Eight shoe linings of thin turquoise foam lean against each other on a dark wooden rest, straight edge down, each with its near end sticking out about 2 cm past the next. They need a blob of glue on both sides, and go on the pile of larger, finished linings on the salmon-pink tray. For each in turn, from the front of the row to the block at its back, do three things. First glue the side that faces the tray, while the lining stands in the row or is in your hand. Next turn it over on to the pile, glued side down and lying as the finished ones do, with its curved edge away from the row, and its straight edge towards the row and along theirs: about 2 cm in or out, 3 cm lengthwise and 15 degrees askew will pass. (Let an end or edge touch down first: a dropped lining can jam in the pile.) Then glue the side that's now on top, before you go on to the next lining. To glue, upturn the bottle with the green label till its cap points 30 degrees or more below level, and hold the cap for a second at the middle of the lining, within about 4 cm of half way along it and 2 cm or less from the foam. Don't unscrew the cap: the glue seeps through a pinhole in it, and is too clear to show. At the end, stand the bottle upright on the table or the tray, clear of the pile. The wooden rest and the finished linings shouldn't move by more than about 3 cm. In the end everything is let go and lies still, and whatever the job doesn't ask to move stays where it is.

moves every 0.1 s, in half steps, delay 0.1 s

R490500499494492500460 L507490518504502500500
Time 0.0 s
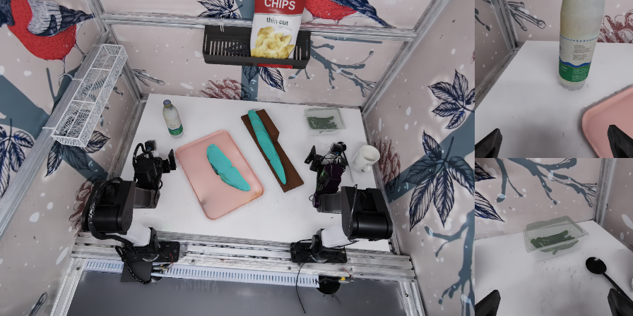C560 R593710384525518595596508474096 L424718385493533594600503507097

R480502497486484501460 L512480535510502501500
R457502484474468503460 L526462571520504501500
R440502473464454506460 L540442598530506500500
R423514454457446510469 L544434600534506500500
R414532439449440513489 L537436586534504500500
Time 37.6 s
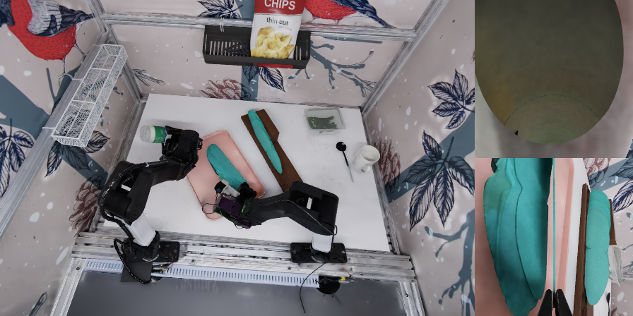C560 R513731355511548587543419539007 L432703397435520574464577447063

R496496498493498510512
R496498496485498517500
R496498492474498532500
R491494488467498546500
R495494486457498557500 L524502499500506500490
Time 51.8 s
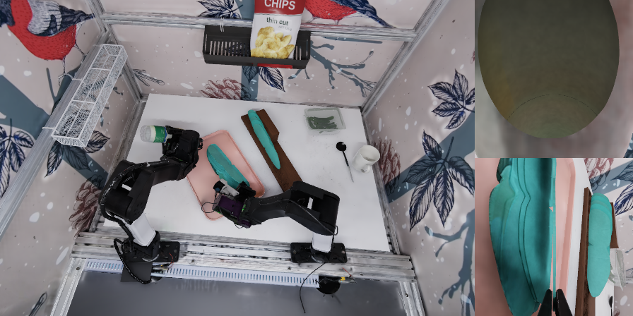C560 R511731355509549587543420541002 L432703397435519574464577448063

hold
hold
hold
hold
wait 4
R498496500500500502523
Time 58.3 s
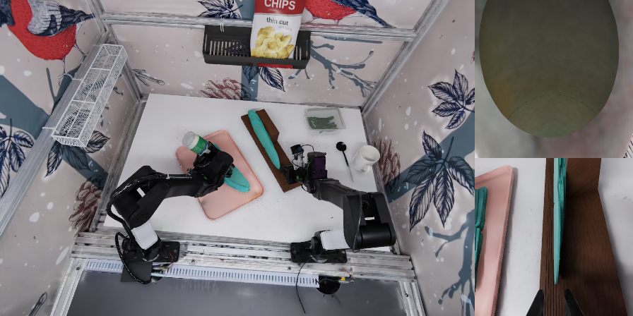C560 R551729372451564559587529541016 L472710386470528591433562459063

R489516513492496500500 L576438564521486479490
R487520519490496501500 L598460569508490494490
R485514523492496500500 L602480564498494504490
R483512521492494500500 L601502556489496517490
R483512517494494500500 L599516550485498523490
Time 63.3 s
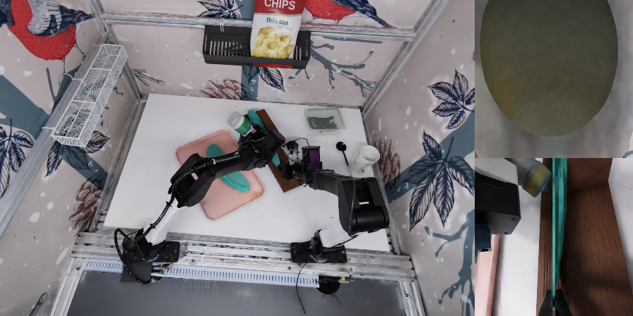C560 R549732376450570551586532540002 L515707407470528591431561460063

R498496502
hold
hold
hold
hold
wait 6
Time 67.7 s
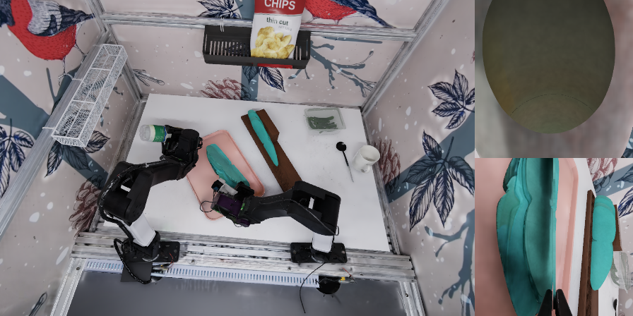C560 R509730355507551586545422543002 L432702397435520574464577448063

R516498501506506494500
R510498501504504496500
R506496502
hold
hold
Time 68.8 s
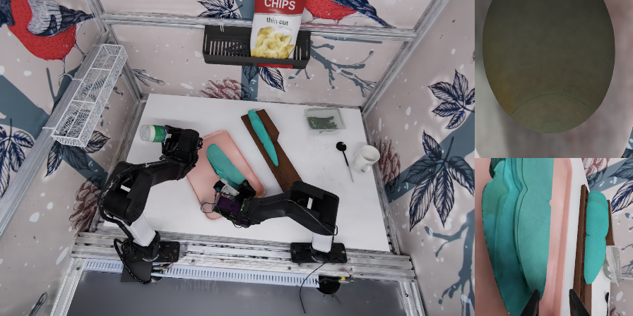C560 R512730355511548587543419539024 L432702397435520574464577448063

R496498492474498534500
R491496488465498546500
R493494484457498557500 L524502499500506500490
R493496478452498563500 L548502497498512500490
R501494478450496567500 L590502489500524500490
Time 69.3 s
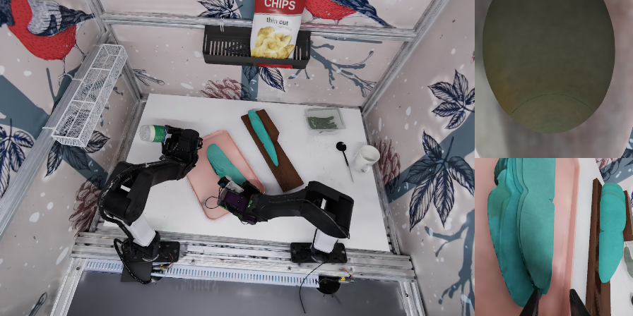C560 R513729353501561579559436549025 L432702397436520574464577448063

R505490482450494571500 L625502483500534500490
R531480512458498571500 L643502474498538502490
R548468539466500572500 L640504466498538502490
R562466563476504573500 L630512459492538506490
R562470569482500571500 L622520453489540513490
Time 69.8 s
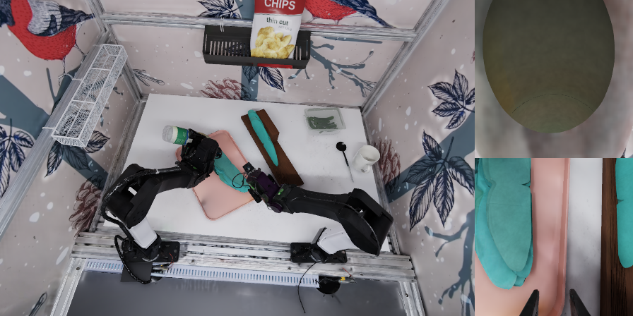C560 R527727357481575563582477552025 L457702392455520587453577458063

R560478571488498571500 L584534461481532523490
R560480573492496569500 L550546469474526530490
R544484566498492562500 L519550481474518532490
R529492556501488552500 L503552486474512532490
R508498538504484540500 L501548488478510527490
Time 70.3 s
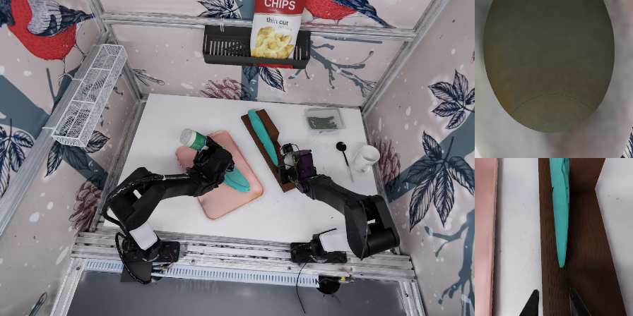C560 R550729372467573560593514534025 L471705387469524592439569462063

R494494528508484530500 L501544488479510523490
R483482521511484521500 L503540490483508519490
R479476515513486515500 L501538490485506517490
R481474511513486511500 L502532492489504513490
R483476511513488509500 L502530492491504513490
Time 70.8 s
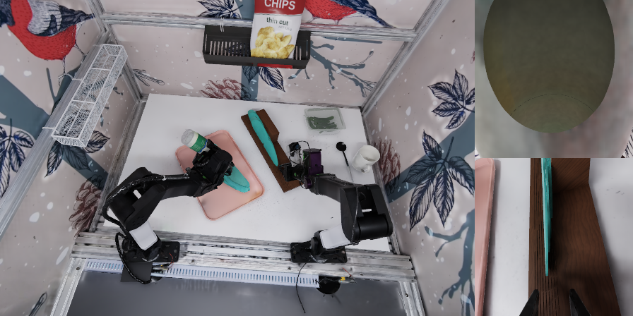C560 R552731375458570557590526535025 L471708386471527592432562460063

R484478509510488507500 L502530492491504511490
R486480509510488507500 L502530494491504511490
R488484507508490506500 L500524496492502508490
R490486507506494504500 L500516496494502506490
R494492504 L500508496
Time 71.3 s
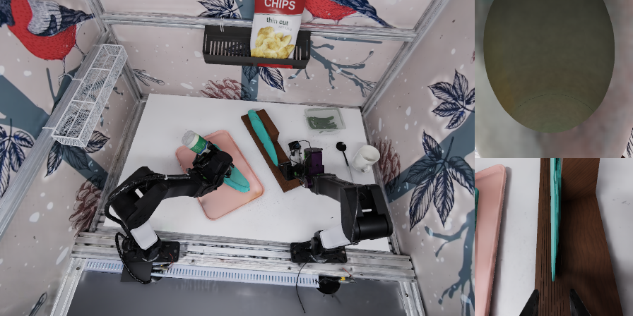C560 R550729376453566558588527539025 L471711385471529591430558459063

R496496502
hold
hold
hold
R502498502500500500491
R502498502500500500491
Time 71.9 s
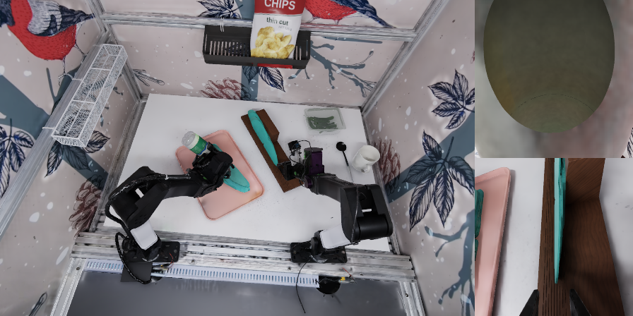C560 R550729376452565558587528541023 L471711385471530591429557459063

R500498502500500500495
hold
hold
hold
hold
hold
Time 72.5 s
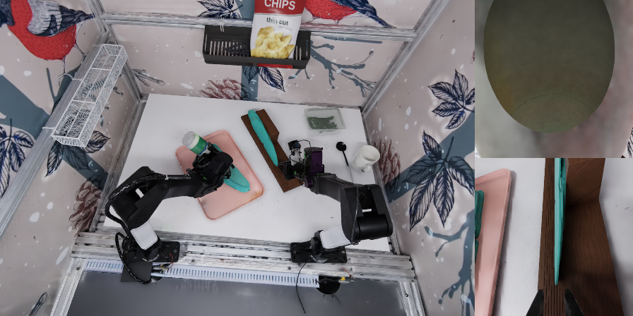C560 R550728376452565558587527541017 L471711385471530591429557459062

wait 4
L500488504506496492490
L500478506511492485490
R498504502 L509456520523488475490
R496508504498500500500 L520434533530482464490
R492512508496498500500 L554422561530482466490
R491512515496498500500 L581418584528482472490
R489514517494498500500 L599436590517486485490
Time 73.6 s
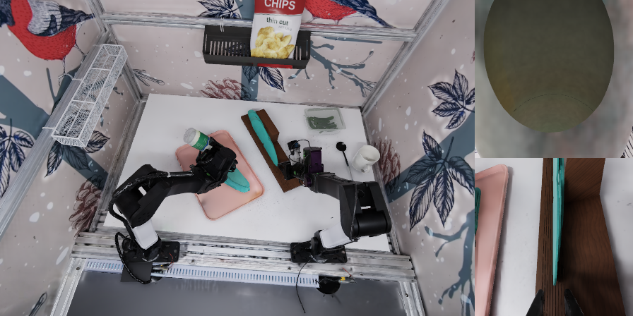C560 R550730377452567557587528540017 L476705390469525592438568461062

R487516513494498500500 L599460584508490498490
R484514509494496500500 L597484579498492508490
R484514505494496500500 L596496575493494514490
R488510503 L588508559491498517490
R488508501 L579514542489500517490
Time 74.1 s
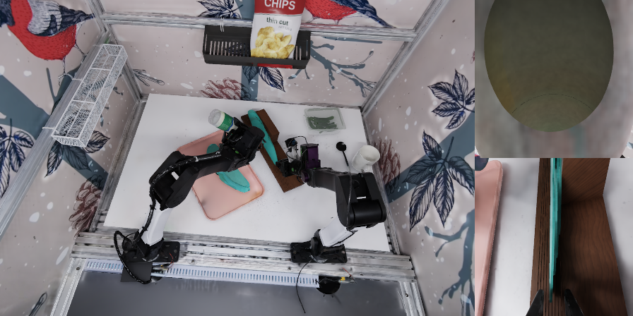C560 R548733380452569554587529540017 L500701409467522592440570462062

R490506499 L557520515489502515490
R490504499 L544520501489504513490
R492502500 L528514492490506509490
R492500498 L522508495494504504490
R494500500 L516498499498504500490
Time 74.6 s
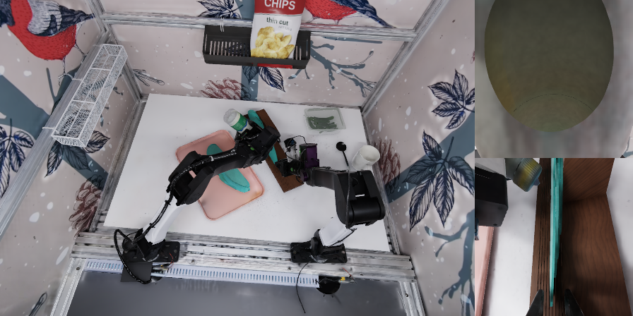C560 R548734380452569553587529541017 L511707411469526591432561459062

R494500498 L514494503
R496500500 L510490505
L508488506
L508488506
L508486506
L508486506
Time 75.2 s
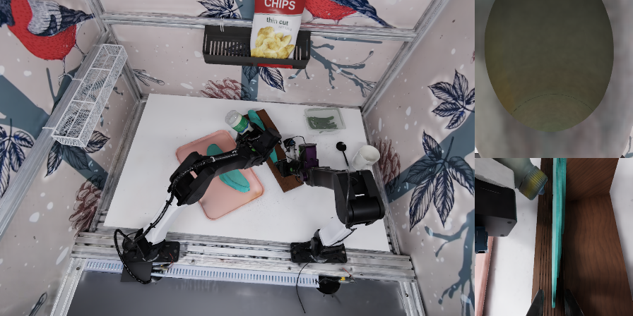C560 R547734380451569553586529541017 L512708411470527591431560459062

L506488506
L504492504
hold
hold
hold
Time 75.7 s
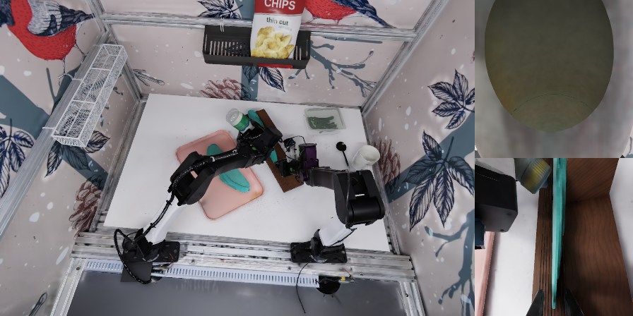C560 R547734380451569553586530541017 L513707411470527592432561460062

hold
hold
hold
hold
R500500500498500500489
R500500500498500500489
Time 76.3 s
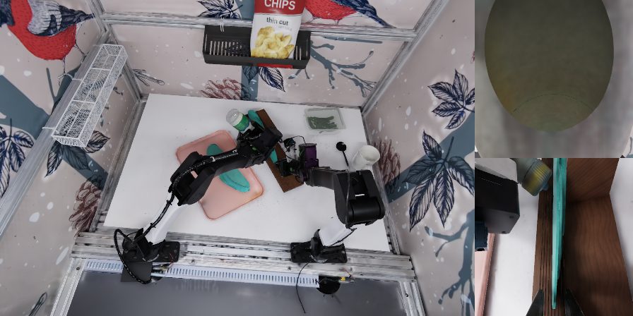C560 R547734380451569553586530541013 L513707411470527592432561460062

hold
hold
hold
hold
hold
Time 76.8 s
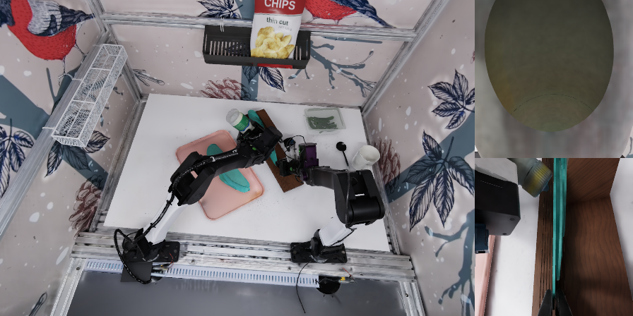C560 R547734381451569553586530541002 L513707411470527592432561460062

hold
R500498498
R502494498
R502488498
R502484498
R502484498
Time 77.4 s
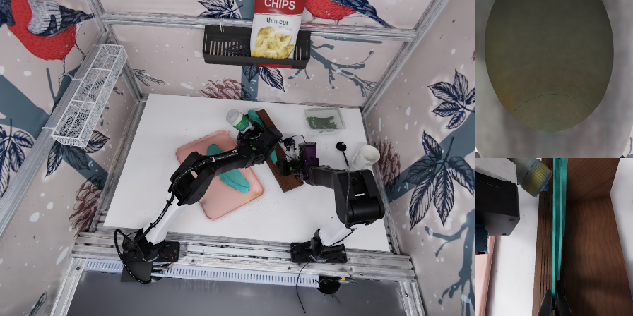C560 R547734381451570552586530541002 L513707411470527592432561460062

R502484498
R502486498
R502486500
R502486500
R502486500
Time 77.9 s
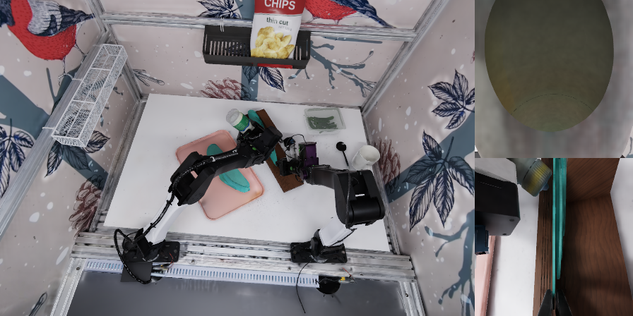C560 R547733380451570551586531540002 L513707411470527592432561460062

R502488500
R500490502
R500492502
R500494504
R500494502
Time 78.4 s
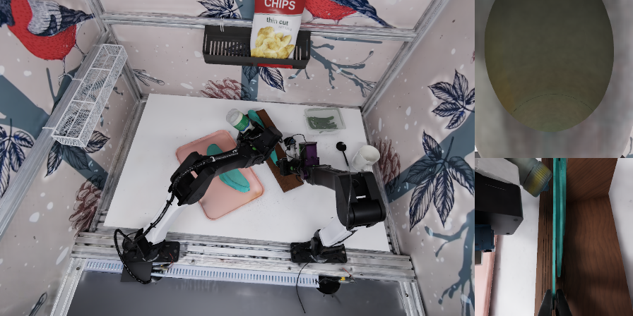C560 R547732380451570552586531540002 L513707411470527592432561460062

R498496502
R498496502
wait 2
L482486505504494498490
L463470512508490498490
L421454519514480493490
L383436523520472491490
R501492490503502482500 L345432519520466491490
R507486480504508466500 L329418514521464487490
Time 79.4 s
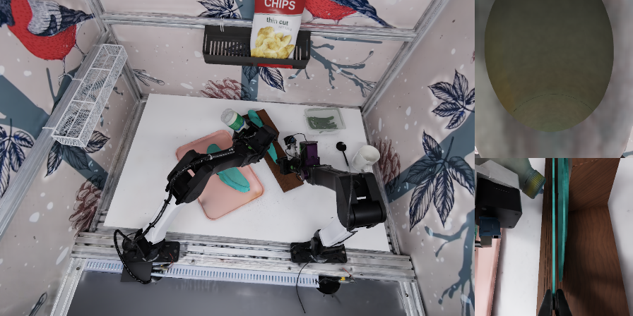C560 R547730381451568554586529542002 L505708414465526590434562457062

R492476466515508443500 L330418500523466485490
R484478459522510429500 L337430487523470485490
R475496449524510423500 L346448473521472485490
R483512449525512418500 L350466467517474487490
R489520449527514416500 L353476456517476487490
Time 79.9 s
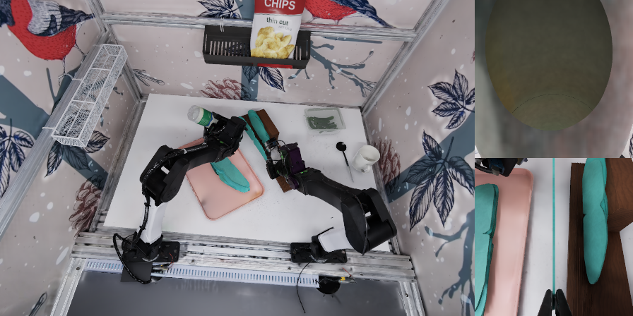C560 R534721374465569564586496551002 L472702414450523584446568450062

R491516452531514416500 L353480450517476487490
R489510455533514416500 L358482442517478485490
R488510457535514414500 L364484440519480485490
R478502461537512418500 L389486442519484485490
R472494464541508420500 L409490449517488487490
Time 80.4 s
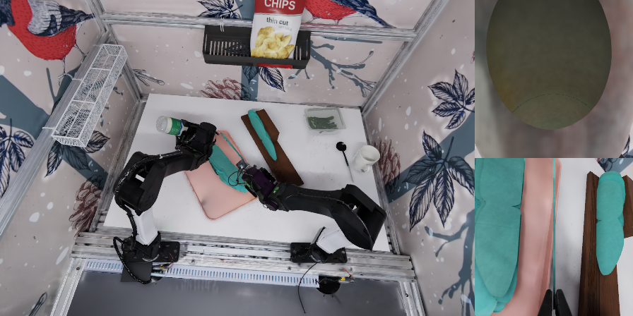C560 R520723361490565575569450552002 L443703403438521575457571444062

R474498471538508434500 L442490463515494489490
R479504475533508444500 L460492470513498489490
R495516490524508463500 L477490483512500491490
R506526498519510475500 L487490489510500491490
R520526505513510483500 L494490494508502494490
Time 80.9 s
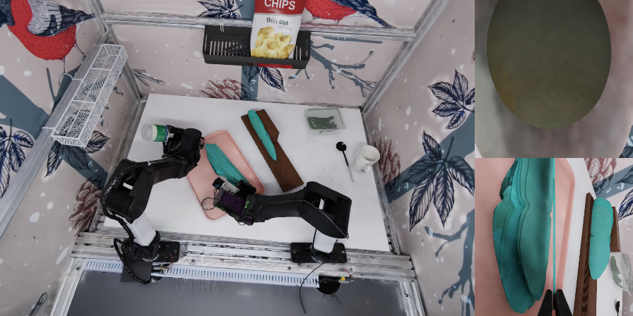C560 R509726354503554584547425546002 L433703397434520572463575445062

R522524505511510485500 L494492492506502494490
R520516503509510487500 L494492492506502496490
R524512503509508487500 L494492492506502496490
R524510501509508487500 L494492494506500496490
R524508501509508487500 L496494498
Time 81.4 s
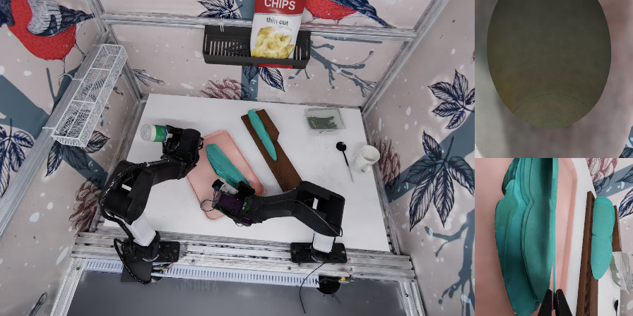C560 R509728354504553585546424545002 L432702397435520573463576447062

R524508501507508486500
R524508501507508486500
R524508501507508488500
R518504501505506490500
R512502501504504494500
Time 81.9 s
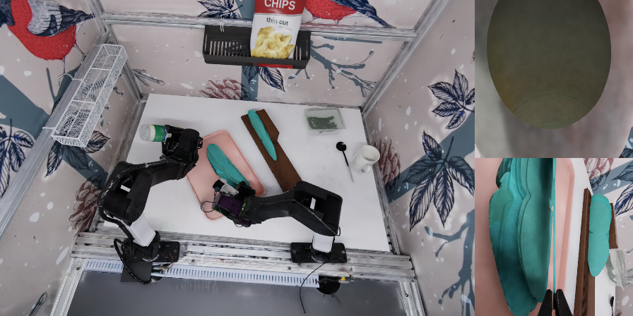C560 R511729355508550586545421542002 L432701397435520574464578448062

R508502500
hold
hold
hold
hold
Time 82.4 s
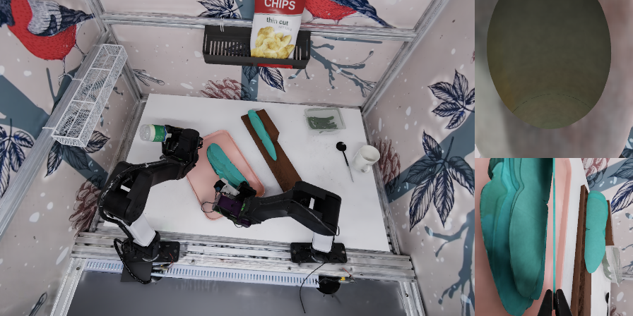C560 R512729355511548587544419540002 L432701397435520574465578448062

R498500500498500500523
R498496500498500500523
R496498496490498509512
R494500496485498519500
R492498492474498536500
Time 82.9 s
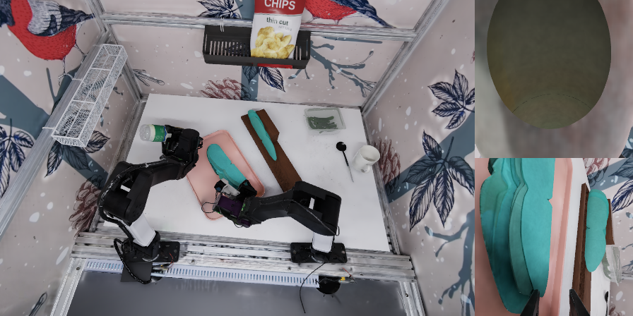C560 R513730354511550586543419541024 L432701397435520574465578448062

R491494490465498548500
R491486486457498563500 L524502497500506500490
R493486482452498569500 L546500495500512500490
R499486484450498573500 L588500489500524500490
R502480492450496575500 L625500483500534500490
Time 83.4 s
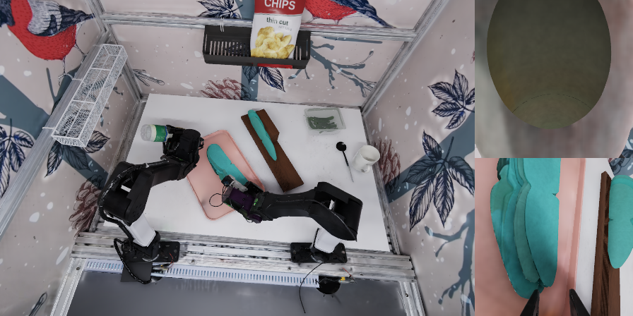C560 R515729352496567574562444554024 L435701397437520575463578449062

R526470527460500574500 L641502472498538502490
R543460558470502574500 L640502466498538502490
R557462581478504571500 L628510459492538506490
R557466587484502571500 L622518453489540513490
R555472589490498569500 L584532461481532523490
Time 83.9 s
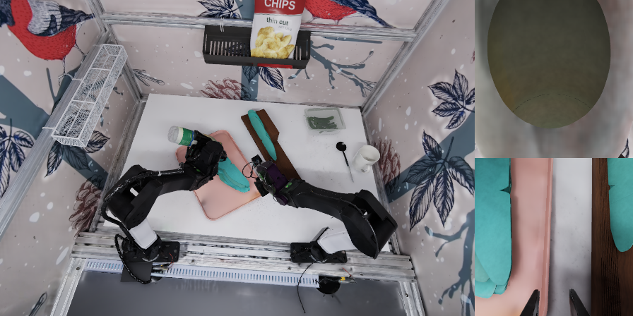C560 R531727362478577560586486549024 L463702391459520589451577460062

R555472593494498568500 L550544471476526531490
R541480582497494560500 L519546483474518534490
R526486571501492552500 L501548488474512534490
R503478558508488540500 L501546488478510529490
R491472551516488531500 L501542490479510525490
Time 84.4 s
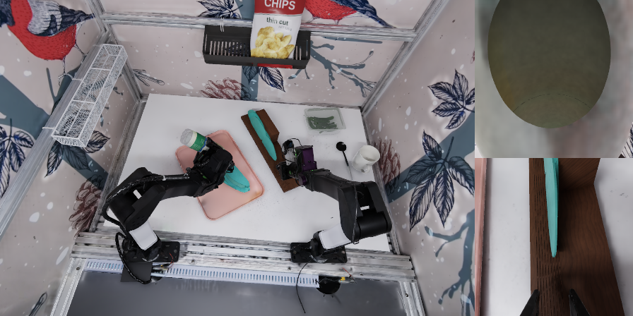C560 R550732377464575555592519534024 L472706386470525592437568462062

R484464539517486523500 L502538492483508521490
R482460531517486517500 L502534492485506519490
R484458527517488513500 L502528494489504517490
R483458525517490509500 L500528494489504515490
R485460525517490509500 L500526494491502513490
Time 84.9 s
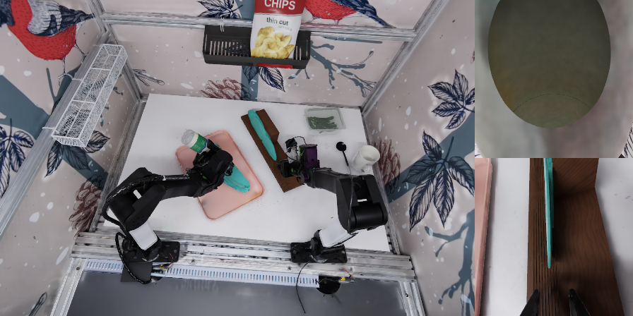C560 R550733379457572555590527535024 L472708385471527592433563460062

R485462525517490509500 L500526494491502513490
R489466521514492507500 L500524496493502510490
R493476512510494503500 L498520498494500508490
R496488504504496502500 L498514498496500506490
R498494502 L500506498
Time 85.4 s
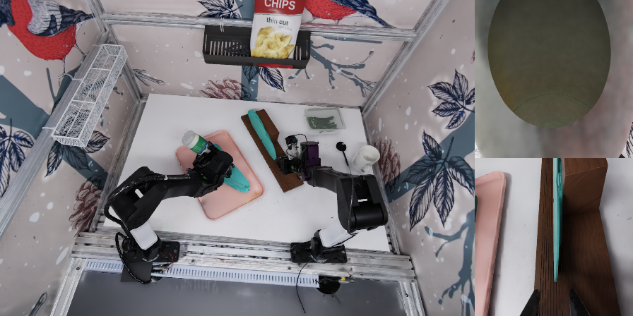C560 R548729382452567557587527541024 L471711385471529591430558459062

R500496502
hold
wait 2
R502500498500502500492
R502500498500502500492
R502500498500502500495
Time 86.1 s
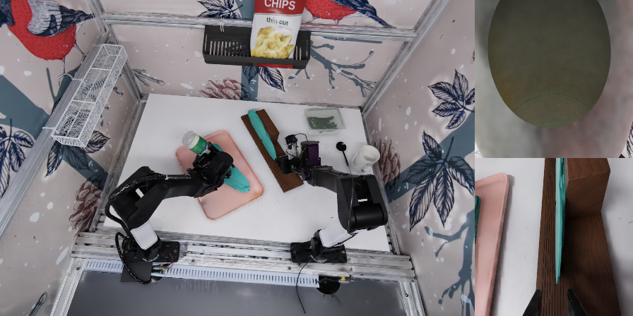C560 R548729382452566557587527542019 L471711385470529591429557458062

hold
hold
hold
hold
hold
R502504498
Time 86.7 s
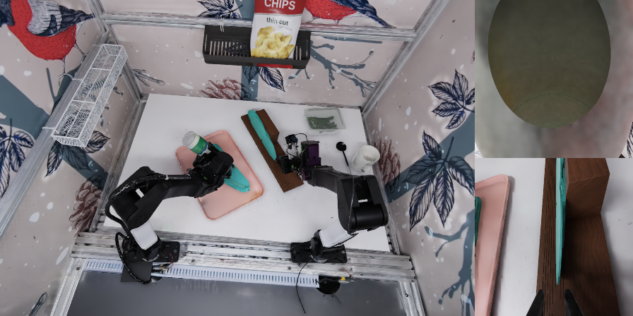C560 R548728382452566558587527542016 L472711385471529591429557459062

R502504498
R502504498
R500504498
R500504498 L498488504506496492490
L498476506511494485490
R498504502 L511454521522488473490
R496508504498498498500 L522432537530484464490
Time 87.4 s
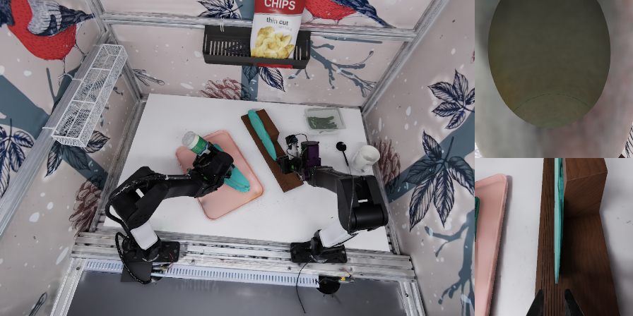C560 R548728382452566558587527541016 L471711385470529591431559459062

R492514508496498498500 L556422569528484468490
R491520515494498498500 L583420593525488475490
R487524519492496498500 L598434607515492485490
R485520523494496498500 L598458601504496498490
R483516521494496498500 L594482597494498508490
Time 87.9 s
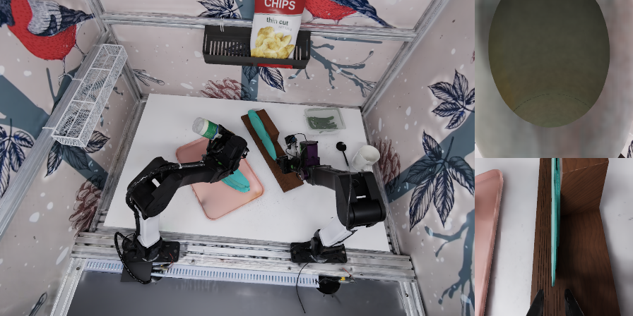C560 R548731384453568556587528540016 L485700400466520592443573463062

R483516517494496498500 L593496593489500515490
R485514513494496498500 L587510577485502517490
R489514511494496498500 L580518560483506519490
R490512507494496498500 L564522528483510517490
R490512505496496498500 L552524507483514515490
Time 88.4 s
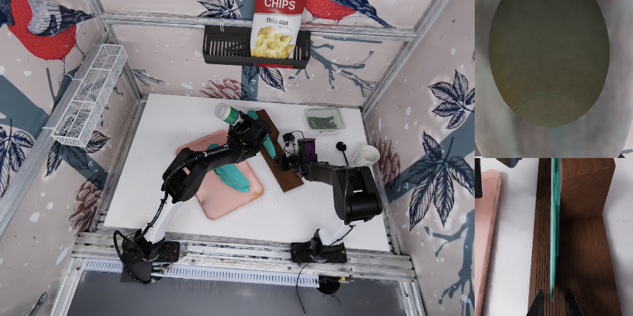C560 R547732386453568555587528541016 L504702418464521591439569460062

R490512503 L540516494485514511490
R490512503 L536506496488514507490
R490512503 L530496500492512500490
R490510503 L524490503494510498490
R492508502 L518486505496508498490
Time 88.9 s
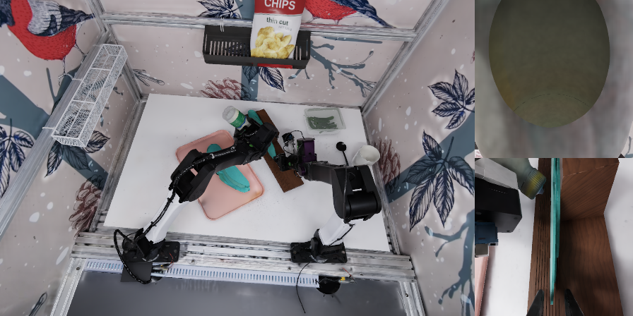C560 R546733386452569555587528541016 L509708417467525591433561459062

R496504502 L514486507496508498490
L514484507498508496490
L514484507498506496490
L512484505498506496490
L512484505498506496490
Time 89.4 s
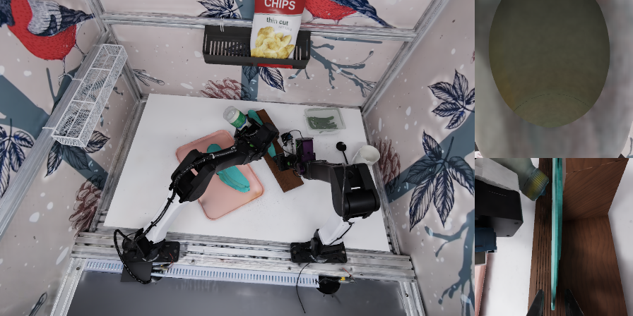C560 R545733387452570554587528541016 L510709417468526591432561459062

L510486505498506496490
L506488504
L502490502
L500492502
L498492500
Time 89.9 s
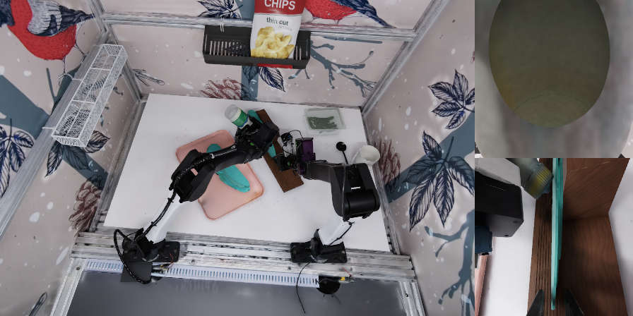C560 R545734387452570553587528541016 L512708417471528591432561460062

L498490502
L498490502
L498490502
L498492500
L498492500
L498494500
L498494500
L500494500
R500498500500500500489 L500494500
R500498500500500500489 L500494500
L498494500
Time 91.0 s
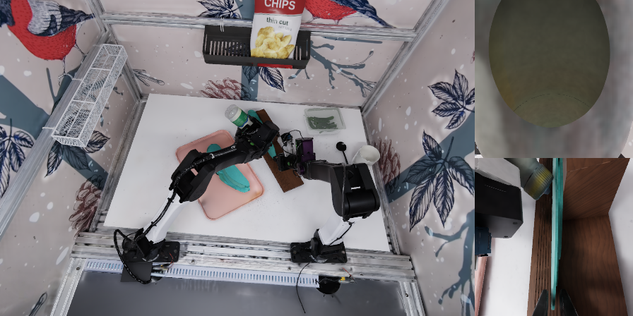C560 R545734387452570553587528541006 L512708417471528591432561460062

L500494500
L500494500
L500494500
L500494500
L500494500
R500496500 L500494500
R500492500 L500494500
R500486500 L500494500
R502482500 L500494500
R500482500 L500494500
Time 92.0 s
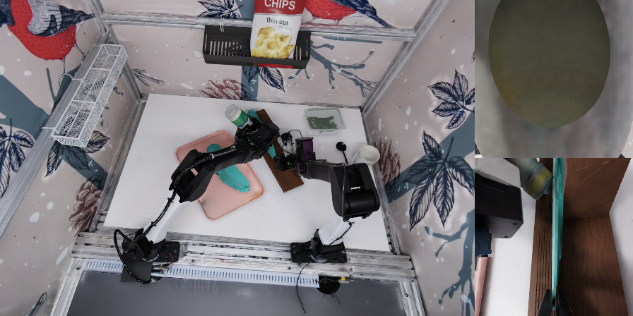C560 R545733387452570553587528541003 L512708417471528591431561460062

R502482500 L500496500
R500484500 L500496500
R500484500 L500496500
R500484500 L500496500
R500484500
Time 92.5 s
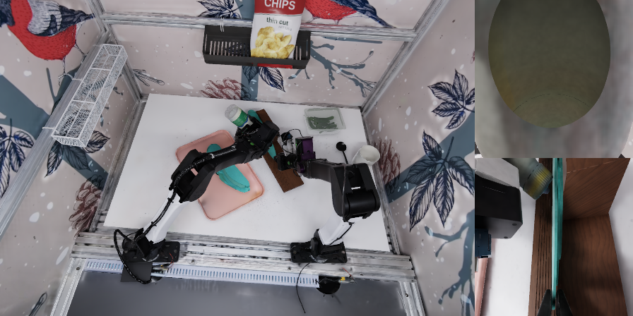C560 R545733387452571552587528541003 L512708417471528591432561460062

R500486500
R500490502
R498494500
hold
hold
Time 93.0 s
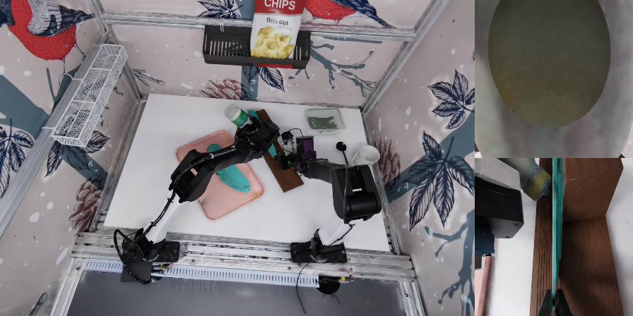C560 R546732387453570553587528541002 L512707417470527592432561460062

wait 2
L482488507504494498490
L465474512508488498490
L425456514514480493490
L383438519520470491490
R501492490501502486500 L348440511518466493490
R507482482504508470500 L332450506518464495490
R492468466517508447500 L335472487512466495490
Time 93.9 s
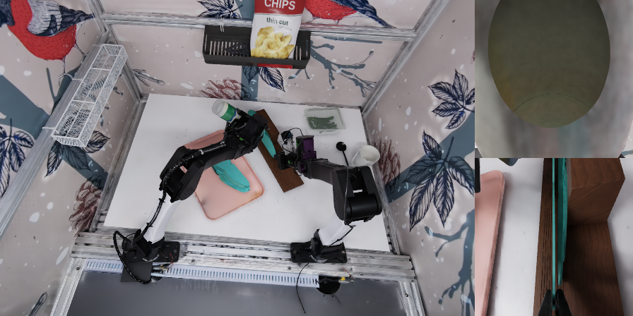C560 R545729386453570554587525543002 L496699420462523590440568458062

R481468455524508431500 L344492477508470498490
R475488441528506422500 L356508464506474498490
R482506439527510418500 L359514458504478498490
R490518438527512416500 L363518450504478496490
R493514442531514416500 L363518446506478496490
